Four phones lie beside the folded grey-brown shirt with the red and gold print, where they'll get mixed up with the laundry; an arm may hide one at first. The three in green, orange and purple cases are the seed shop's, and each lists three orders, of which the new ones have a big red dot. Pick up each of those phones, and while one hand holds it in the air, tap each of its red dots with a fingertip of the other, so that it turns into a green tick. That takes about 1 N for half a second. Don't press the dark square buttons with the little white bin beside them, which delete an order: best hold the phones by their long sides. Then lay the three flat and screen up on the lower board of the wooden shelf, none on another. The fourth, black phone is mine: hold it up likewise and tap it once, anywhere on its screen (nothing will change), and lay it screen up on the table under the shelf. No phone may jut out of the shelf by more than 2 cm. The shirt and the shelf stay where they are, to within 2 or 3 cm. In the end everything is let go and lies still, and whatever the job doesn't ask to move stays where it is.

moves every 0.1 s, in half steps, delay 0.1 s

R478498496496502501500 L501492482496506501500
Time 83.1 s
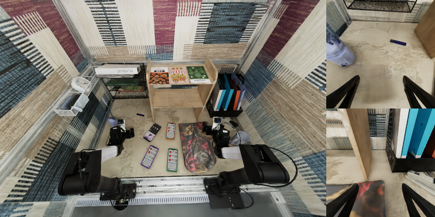C551 R590674356504524597600496497090 L429687351498553585600497504090

R459498490491502502500 L502486463493512504500
R434494485487504502500 L511472441488522505500
R428488483484508504500 L516460430485528508500
R434492485482514503500 L526466426481532507500
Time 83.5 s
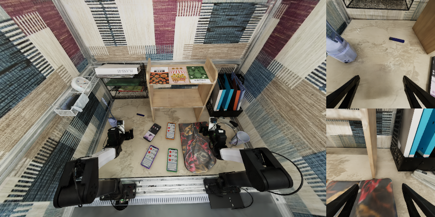C551 R581674354500528596600497501090 L429684346500556583600499501090

R440498485479518502500 L540474426475534507500
R443506481477520502500 L552478430471536508500
R446506478477520502500 L558470438472536509500
R444506477477520502500 L564460444477536508500
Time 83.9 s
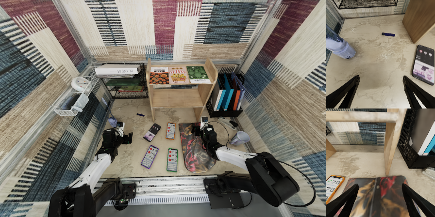C551 R566673352499536593600498501090 L433677336509563577599502487090

R444508477479520502500 L566460444475536507500
R446508478479520500500 L564462446475532507500
R444520477477520500500 L563458448477532508500
R442530477476520497500 L564456446477532508500
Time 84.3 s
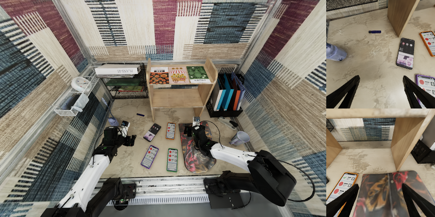C551 R551673349501546589600500498090 L445670329520572567595503468090

R444530477478520498500 L559456448478528510500
R445532476480518498500 L556454450478528510500
R447532476480518498500 L554454449478526510500
R446532478482518497500 L549458452478526510500
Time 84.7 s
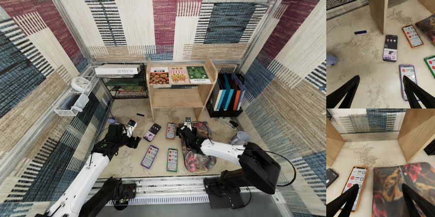C551 R538677346504556583600501495090 L456662323527578557588503453090

R446532478482518497500 L548462451478524512500
R452530478484516497500 L541466454478522512500
R462526481487514496500 L536470456480520511500
R473520484489514495500 L527472464483514508500
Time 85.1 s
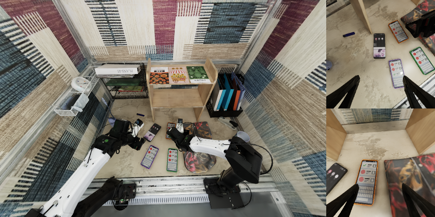C551 R526682343505563577600502492090 L465656318531584545581502441090

R487514488492512493500 L515482471488510507500
R491510489493510494500 L512482474490508505500
R493510490495510494500 L511484478491506504500
R490510491495508494500 L513480483493506502500
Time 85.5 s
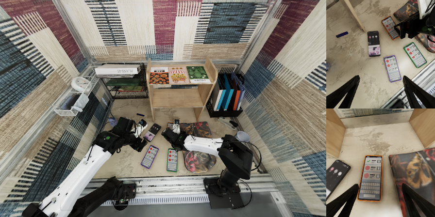C551 R522684342507567574599502488090 L468654314531587538577501436090

R490508493496506493500 L512480487493506502500
R492506493498506493500 L510482486495504503500
R492506493498504493500 L510482486495504503500
R492508493498504493500 L510482486496504501500
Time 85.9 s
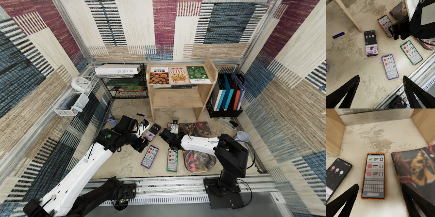C551 R520685341508568573599502487090 L470652313531588535575500434090

R495506494498504493500 L507482490
R499504496498504493500 L504486493
R503502497500504494500 L502488494
R503500497500502494500 L501488496
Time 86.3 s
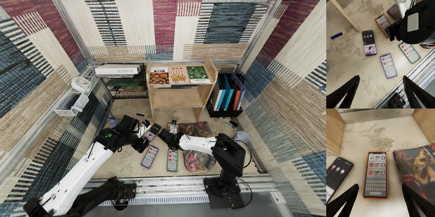C551 R518686341509569572599502486090 L471651312531589533574500432090

R503502497500502494500 L501488498
R503502497500502494500 L501488498
R503500497500502494500 L501490498
R504500499 L501494498
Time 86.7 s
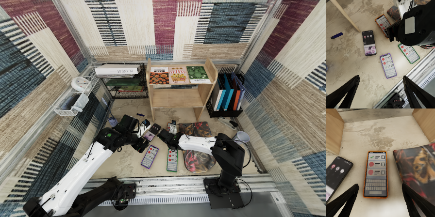C551 R518686340510570571599500486090 L471650312531589534574500433090

R506498502
R506498502
R504498501
hold
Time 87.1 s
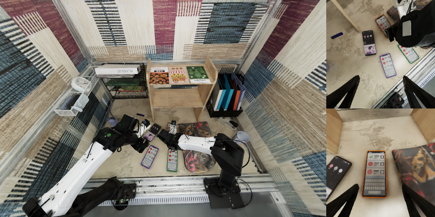C551 R519686340511569571599499486090 L471650312531589533574499433090

hold
hold
R490514497502500501500
R481528494504500499500
R474540490506500500500
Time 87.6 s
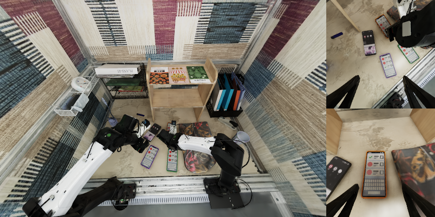C551 R519687340512569572599498485090 L471650312531589533574499433090

R467544490508500502500
R476534497507502504500
R487526502507502506500
R494520505505502506500
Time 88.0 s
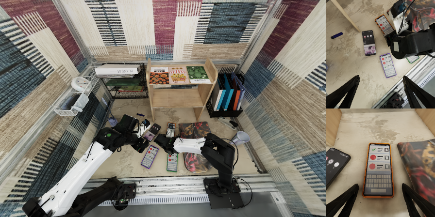C551 R515694338513567573599496486090 L471650312531589533574499433090

R496518505505502506500
R502520501
R505524497
R507522498
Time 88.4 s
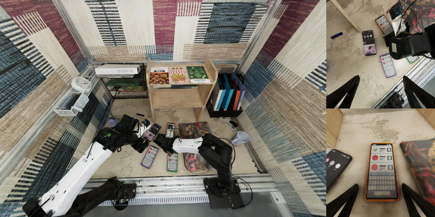C551 R514696339512566574599499485090 L471650312531589533574499433090

R507522498
R505522497
R507522498
R507518498
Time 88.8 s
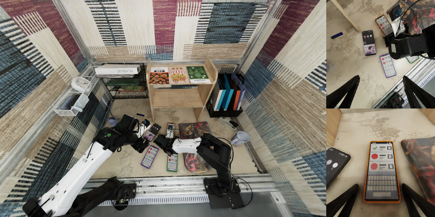C551 R514698339512566574599499485090 L471650312531589533574499433090

R507514496
R507512496
R507512496
R507512496
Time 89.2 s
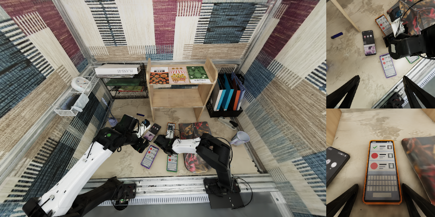C551 R514698339511565575599500485090 L471650312531589533574499433090

R507510496
R507510496497500497466
R507510496495500496466
R506510495495498496481 L504496501498500499460
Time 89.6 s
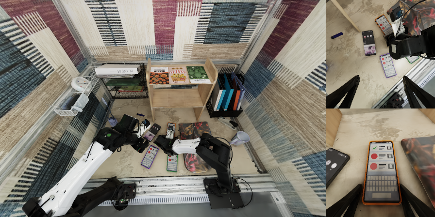C551 R514698339512565576599501484073 L471650312531589533574499433090

R504508495495498496488 L507490504497500497460
R504508495495498496487 L514482508493498494460
R503506497494498498487 L519482506490496491460
R503496497 L524482505487494488460
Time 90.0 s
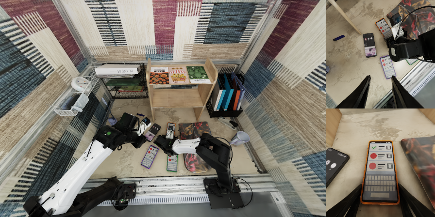C551 R514698339512565576599500484070 L472647314532588534574499433033

R501488496 L527482502485494487477
R500466494 L529482502485494487495
R500446494 L529482502483494487500
R498416493496486499490 L529486502483494487500
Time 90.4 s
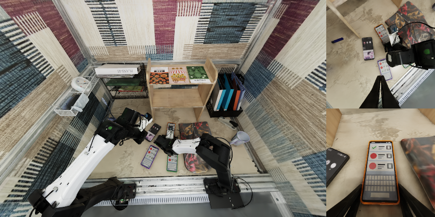C551 R515698338513565575599499485070 L477642317537587533576492435000

R495390496499474502490 L527486502483494487500
R489392503505474506490 L522494496484496491500
R484382504511466512490 L522492496484496491500
R482380503513462512490 L525492499484496489500
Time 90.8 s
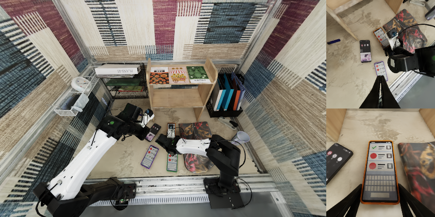C551 R516689335506570572600494497070 L481639319541586530577485438000

R482378491515454513490 L530490503485496487500
R474366488518450518490 L534490504485496487500
R468364480519448520490 L537494500483496487500
R468368474519448520490 L540496499483494487500
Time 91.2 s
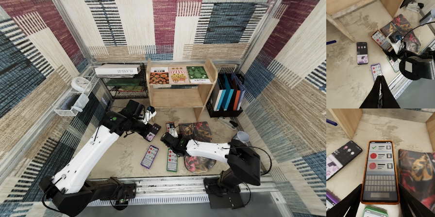C551 R518679330490571570598494520070 L486636321545585528577479440000

R468372468519448520490 L540504497483494487500
R471376462517448520490 L543508496483494487500
R475378457517446520490 L542512498486494485500
R476382455515448519490 L542514500487494486500
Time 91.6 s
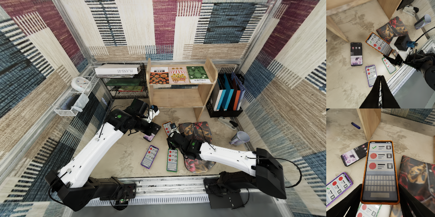C551 R518668324472569566590496543070 L491636320549584524577471444000

R476400468513460518490 L533512501491494487500
R475408472514464517490 L530516498490496491500
R476414474514468517490 L526524497490496493500
R478410477515470519490 L524526497491498495500
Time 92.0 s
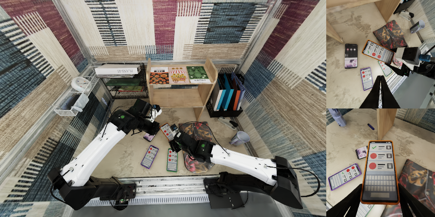C551 R518663318461570559581496558070 L496636320553582524577466446000

R476404481516474523490 L521528498490498497500
R476408489516480523490 L515524498492498498500
R475412493516482523490 L513524500492498498500
R476412495516484523490 L511524497494500500500
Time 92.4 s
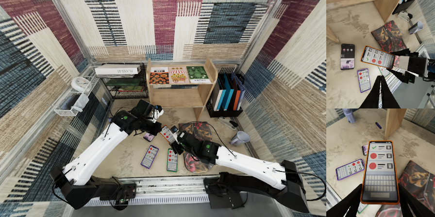C551 R518660315456571555575497566070 L498637320554581523577464447000

R474406497516484525490 L513524498494500500500
R476400497517486528490 L513524498494500500500
R475396499517486528490 L511526499494500500500
R474396503518488530490 L508526500493500502500
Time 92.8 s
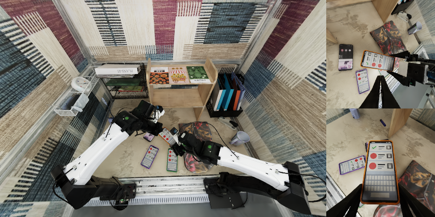C551 R518660311453573550570497571070 L500637320555581523576463447000

R473398507518492530490 L504524499493500502500
R472402511518494530490 L504522499495500503500
R471406512519496528490 L502520499
R473404515518498530490 L502520499
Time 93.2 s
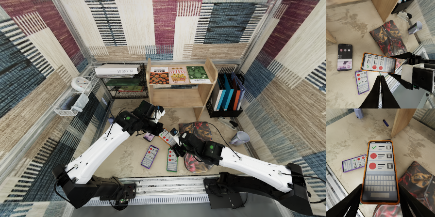C551 R518659310451573548568497573070 L500638320554581522576463447000

R473404515520498531490 L500518500
R475412516519498528490 L500512500
R480436513514498523490 L500506500
R485466510509500513490
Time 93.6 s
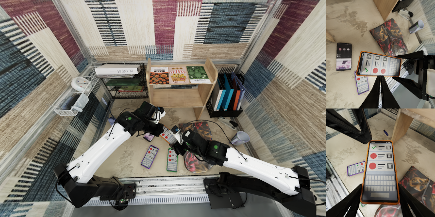C551 R516650311445565552568499573070 L500640320554582521577463448000

R490492505503500505490
R494502500
R498504501
R499506502
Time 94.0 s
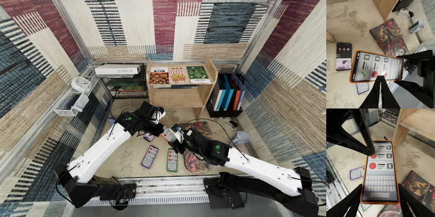C551 R515647312442561554568500574070 L500640320554582521577463448000

R499506502
R499506502
R500506500
hold
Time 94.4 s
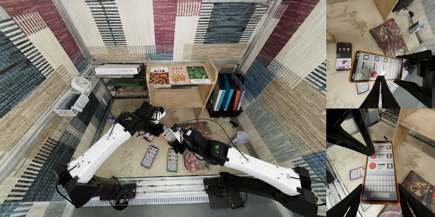C551 R514647312442561553568500574070 L500640320554582521577463448000

hold
hold
L513512491
L528524483
L525526484
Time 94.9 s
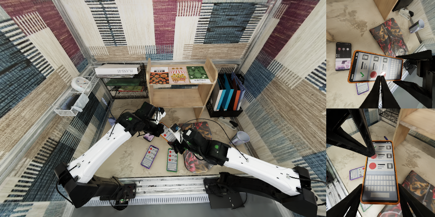C551 R514647312442562553568500574070 L501642319553582520577463448000

L518516497
L505512510506494495500
L501518511506494495500
L496514507
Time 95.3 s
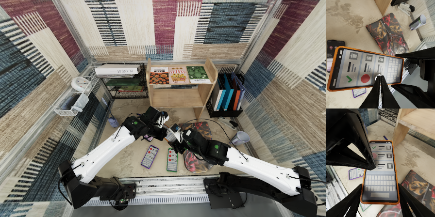C551 R515649313444563554568499573070 L505647317554582519576462447000

R496492499 L494506505
R494488500502498507490 L494502505
R494488500502498507490 L494502505
R494488500502498507490 L493502504
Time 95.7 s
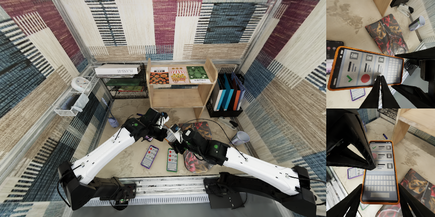C551 R516649313445564553569498573070 L505648317555581520576461447000

R494488500503498505490 L493502504
R494488500503498505490 L493482504
R494490498 L491464504
R496490499 L475464520
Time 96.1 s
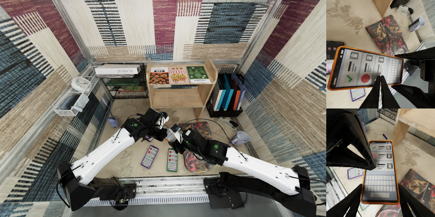C551 R515648313443562554568499573070 L505646317555581521576462447000

R501496498 L460472536
R506512495 L466498530
R507520496496500491490 L482516511495508503500
R509522496495502490490 L493530502496508505500
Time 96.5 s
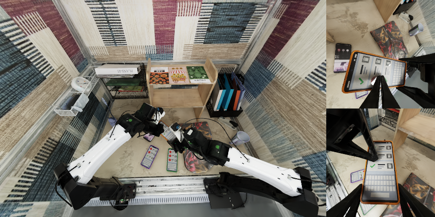C551 R514645313440558555568501573070 L501642321556580523577461449000

R509522496495500490490 L493544502496506505500
R507520496496500493490 L493540504496504505500
R504512499 L490530505498502508500
L487516509500500508500
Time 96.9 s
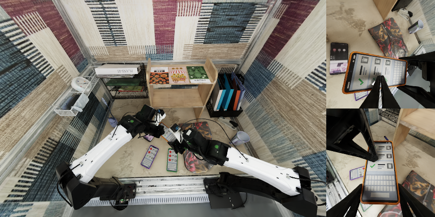C551 R515648312442562553567500574070 L502646320557580520575460448000

L486514511500498508500
L487514509500498508500
L487514509500498508500
L486492511500498506500
L485472510500498506500
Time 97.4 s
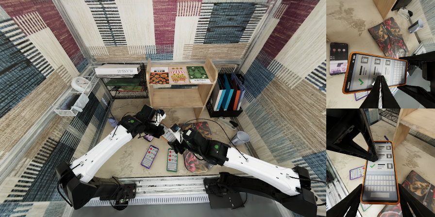C551 R515648312442562553567500574070 L502646320557580520575460447000

R502496501 L478454517500498506500
L474442519
R507504498 L481454515
R504508499 L500468492499506496500
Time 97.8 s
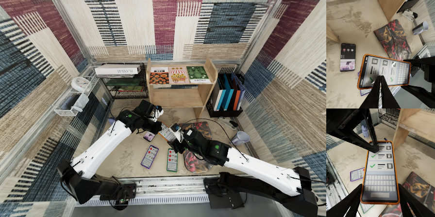C551 R514646313440559554568501574070 L496641326551583524580465450000

R504512499497502495490 L512482481497508495500
R502510499 L518482482498508493500
R502508501 L520480487500508492500
R500506500 L522478488501508490500
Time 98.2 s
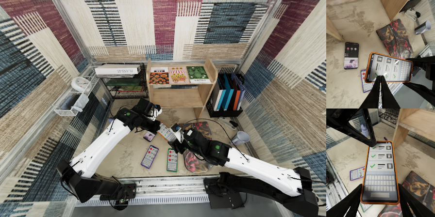C551 R515647313442561554568500573070 L495641325549584522580466451000

R498504501 L519478491501506490500
R498504501 L517482490501506490500
R496502499 L513486491500504494500
L508492494
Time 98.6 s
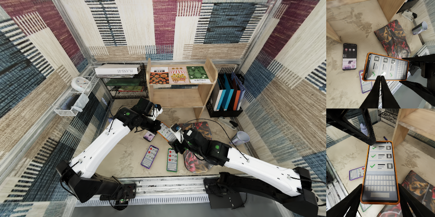C551 R515648313442561554568500573070 L497640324552583521578464449000

L504492499
hold
hold
hold
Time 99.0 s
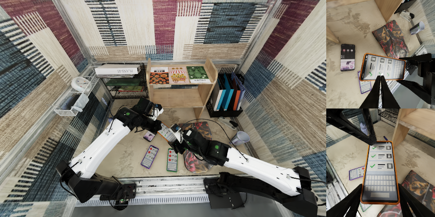C551 R515648313442561554568500573070 L498639324554582521577463448000

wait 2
R514494515500508500490 L485498502
R529490529500516500490 L472494504
R551484548500526500490 L454494501502500501500
R565476563500534500490 L438494497505498504500
R567470563501536502490 L438494490507500504500
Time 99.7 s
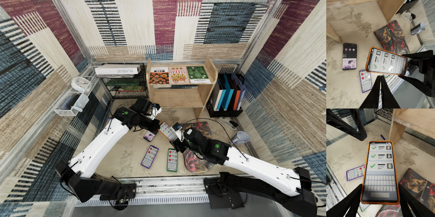C551 R518648316447563557573500568070 L494639325553582521578463450000

R568464561501536502490 L446512472507502506500
R570466560501536502490 L453532461506500508500
R569468556499534502490 L462544460505500510500
R571470558499536502490 L466544465510498509540
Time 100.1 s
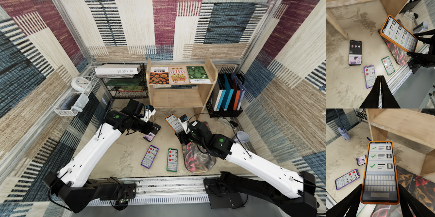C551 R528645326458563566584500554070 L486640321551583524579465450000

R571474558499536502490 L471542471516496511540
R567478557498534499490 L474542474516494511540
R568480559498536499490 L478542475516492511540
R568480561498536499490 L480544477516490509540
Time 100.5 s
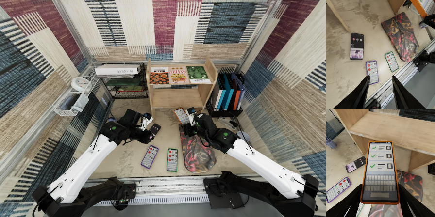C551 R539641335470563572593501537070 L482646314548584527581470449054

R564480558500536500490 L480544477516490509526
R563482564500536500490 L478546477514488510509
R557482569500536500490 L477544479516488509500
R554484572500536500490 L478544481514488510500
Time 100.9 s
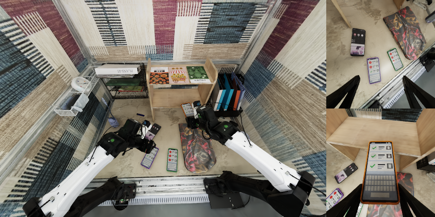C551 R548639346485564575598501518070 L479654307544584533583477449088

R542490579500528500490 L477546479514486510500
R530496584500522500490 L478542481514486510500
R522498590500516500490 L477546479514486508500
R514496565502510501490 L478534489510486507500
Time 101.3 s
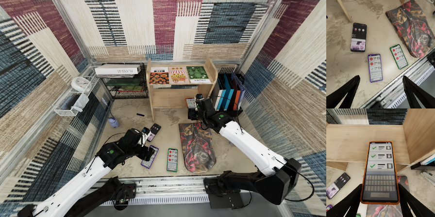C551 R552640357495566575600501506070 L478660302540584537584482449088

R510494567506506502490 L478534491510486507500
R506494573508502502490 L480536490512486508500
R502494594508500502490 L479548479512486510500
R501496575508498502490 L479538488510488507500
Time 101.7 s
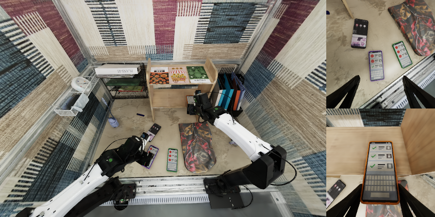C551 R554642370499566575600500501070 L476666296537584541586487450088

R499504568506496502490 L476546489512484508500
R499506562506496502490 L475554486514482510500
R498502556506496502490 L477550485512484510500
R501504540506496502490 L478548496512484508500
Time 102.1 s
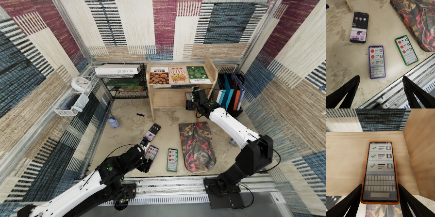C551 R553645378499566575600500501070 L474672292533583544586491451088

R502504521 L479542506515482506500
R502504513 L481546507512484508500
R502506513 L484540506512486508500
R503506511 L486526511512486503500
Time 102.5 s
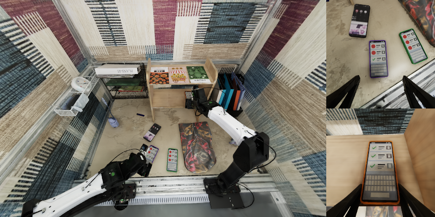C551 R553645381499565576600501501070 L473679290529583548588496453088

R503506511 L488524513512486503500
R504506509 L488522513510488503500
R504508509 L488524511508490502500
R504508507 L488526511508492502500
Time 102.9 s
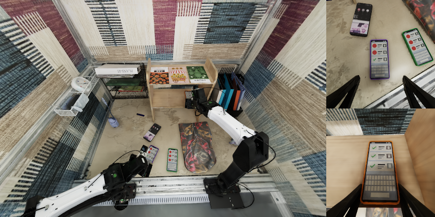C551 R553645381498565576600501501070 L472681290527582550590497456088

R504508507 L489526509507492504500
R504510507 L489524509507492504500
R503510503 L491516510507492504500
R500508500 L489514509507494504500
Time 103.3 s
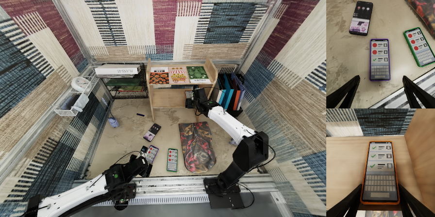C551 R554646382498564577600501502070 L473683290527581552590497456089

R501506498 L487512509505494504500
R499506498 L488512507505494504500
R499506498 L488512507505494506500
R499506498 L488512505505496506500
